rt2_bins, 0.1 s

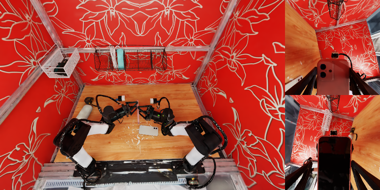R 295 -5 217, 36 93 10, 26 1 -97, 93. L 332 19 219, 46 -88 10, -25 -2 97, 74. Camera -131 -14 866, 65 -1 -76, -2 -100 0

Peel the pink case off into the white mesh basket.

0 125 121 127 128 128 128 1 128 128 128 128 128 128 165
